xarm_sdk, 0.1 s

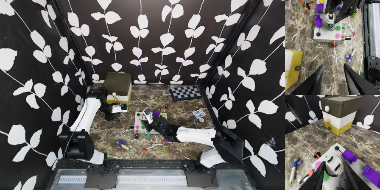R 267 44 152, 64 61 -46, 68 -73 -2, 45. L 260 216 196, 2 -50 -86, -100 -4 0, 50. Camera -118 68 886, 63 -1 -77, 0 -100 1
right.set_servo_cartesian([266.8, 43.7, 151.8, -177.6, -62.8, 41.0])
right.set_gripper_position(412)
left.set_servo_cartesian([259.7, 215.9, 195.5, 180.0, -30.2, -87.9])
left.set_gripper_position(459)

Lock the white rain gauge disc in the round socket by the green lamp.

right.set_servo_cartesian([268.4, 43.5, 140.4, -178.0, -62.1, 41.5])
right.set_gripper_position(319)
left.set_gripper_position(469)
